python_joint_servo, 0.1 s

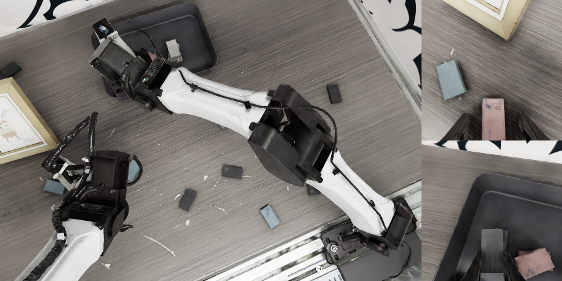R joints 37 146 121 -24 17 19, 546 39 53, 68 14 -72, 19 -98 -1, 21. L joints -30 103 46 -10 -36 -55, 339 209 17, 55 34 -76, 51 -86 -1, 55. Camera 147 -5 760, 22 -10 -97, -40 -92 0
right.servo_j([0.649, 2.544, 2.114, -0.418, 0.303, 0.337])
right.gripper.move(0.021)
left.servo_j([-0.528, 1.795, 0.799, -0.168, -0.627, -0.953])
left.gripper.move(0.055)

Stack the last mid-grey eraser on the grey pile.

right.servo_j([0.649, 2.548, 2.095, -0.378, 0.333, 0.334])
right.gripper.move(0.011)
left.gripper.move(0.056)
